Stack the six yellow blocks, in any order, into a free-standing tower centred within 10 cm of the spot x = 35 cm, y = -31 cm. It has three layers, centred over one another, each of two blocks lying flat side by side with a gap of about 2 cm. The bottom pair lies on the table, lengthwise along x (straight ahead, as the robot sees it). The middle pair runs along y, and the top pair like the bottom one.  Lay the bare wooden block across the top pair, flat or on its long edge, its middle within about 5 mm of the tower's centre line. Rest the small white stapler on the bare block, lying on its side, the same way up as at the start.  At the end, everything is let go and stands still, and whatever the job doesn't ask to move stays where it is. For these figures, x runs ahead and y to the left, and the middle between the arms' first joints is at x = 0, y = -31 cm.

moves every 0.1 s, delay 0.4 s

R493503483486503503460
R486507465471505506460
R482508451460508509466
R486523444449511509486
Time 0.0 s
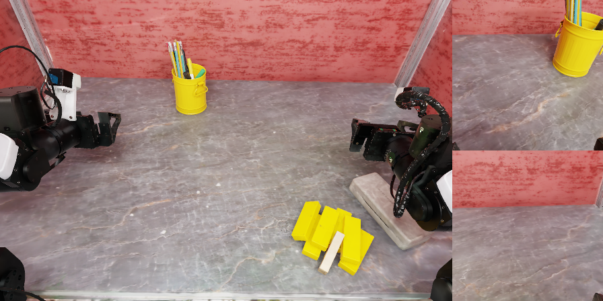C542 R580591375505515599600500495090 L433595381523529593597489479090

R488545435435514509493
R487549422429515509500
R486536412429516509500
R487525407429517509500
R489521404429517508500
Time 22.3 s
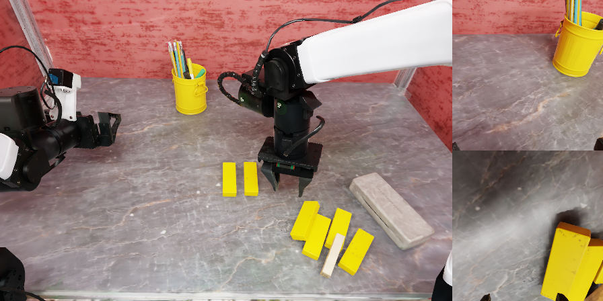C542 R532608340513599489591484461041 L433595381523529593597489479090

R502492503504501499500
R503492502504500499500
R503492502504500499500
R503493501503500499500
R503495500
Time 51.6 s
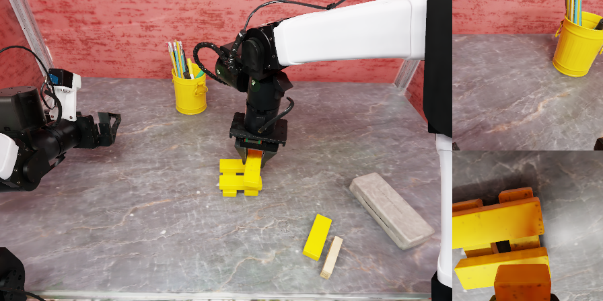C542 R512606359498600502599502484029 L433595381523529593597489479090

R496499499499496499490
R495496500500497500490
R495497500
R496498499
R497499500
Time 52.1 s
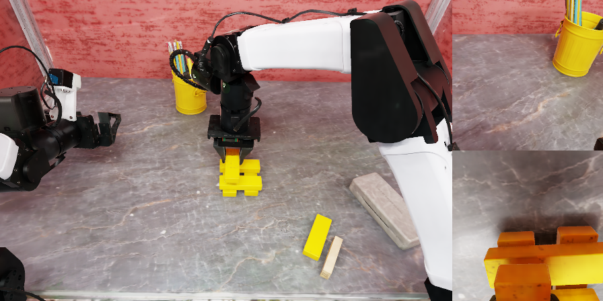C542 R504612365500600499600500496029 L433595381523529593597489479090

hold
R500502499
hold
hold
hold
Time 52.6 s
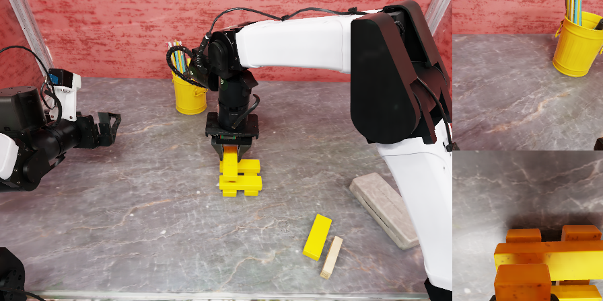C542 R503610365499600500600501498029 L433595381523529593597489479090

hold
R498508500
R497516500
R498516500
R500514499
R501510499
R501507500
R502506499
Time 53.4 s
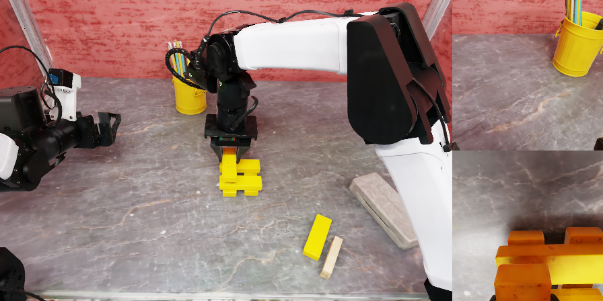C542 R502612365499600500600501499029 L433595381523529593597489479090

R502506499
R502506498
R502504499
R501502500500501500514
R501500500500501500514
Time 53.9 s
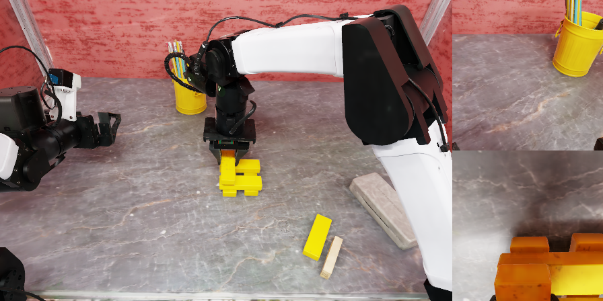C542 R502614365499600500600501499029 L433595381523529593597489479090

R501500500500501500510
hold
hold
hold
R500489501
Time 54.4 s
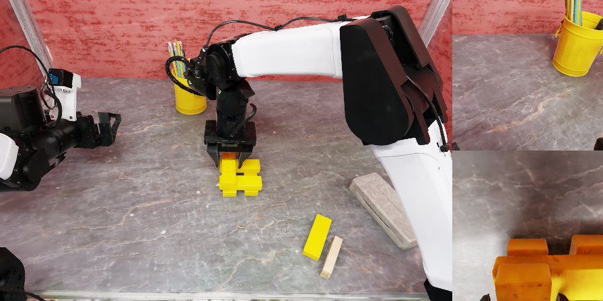C542 R502615365500600500600500499041 L433595381523529593597489479090

R500479500
R500468501
R499459502
R504460498501507501500
R510466492500513500500
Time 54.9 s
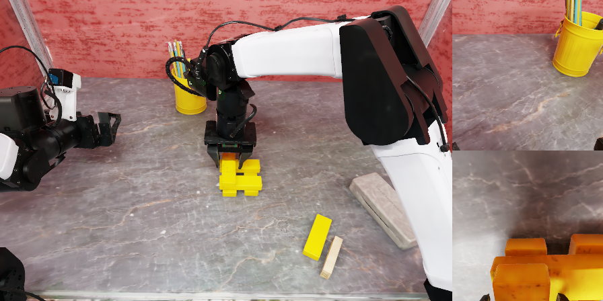C542 R502615364500600499600500498041 L433595381523529593597489479090

R530476476499517500500
R545478465501518501500
R555481458503519502500
R551482466506519505500
R547490471508519506500
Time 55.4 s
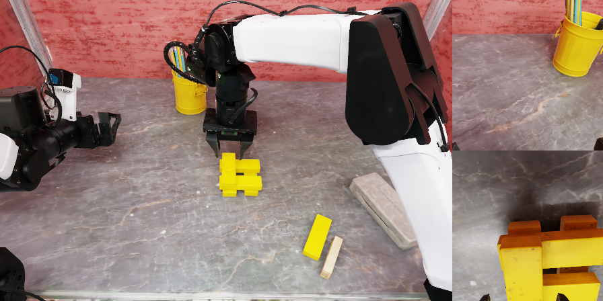C542 R503608363501600498600499492041 L433595381523529593597489479090

R546497471507519506500
R546500470506519505500
R545501471506518505500
R538504476506515505500
R532508479506511504500
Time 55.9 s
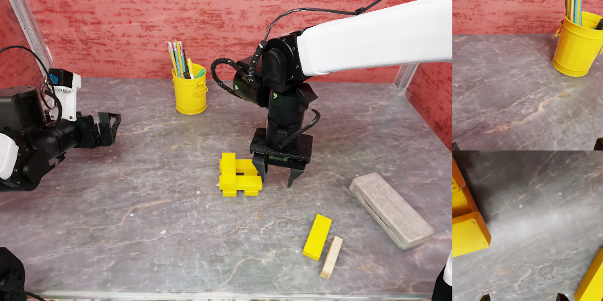C542 R527606343504600494595494470041 L433595381523529593597489479090

R516504491505507504500
R504499500505503503500
R496494508505502504500
R496494507504501503500
R498494505503501502500
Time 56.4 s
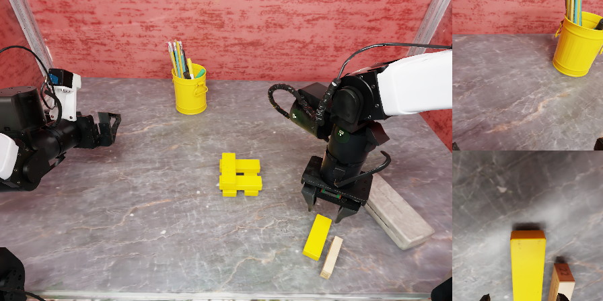C542 R547611329502600496587496452041 L433595381523529593597489479090

R498494504503501502500
R499494503502500502500
R499495503
R499497502
R499498501
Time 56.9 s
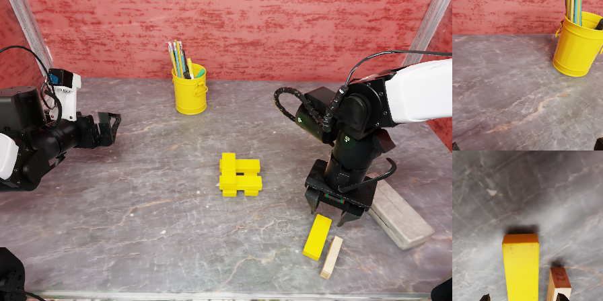C542 R547612329501600498587498450041 L433595381523529593597489479090

R499498501
R499498501
R499499501
hold
hold
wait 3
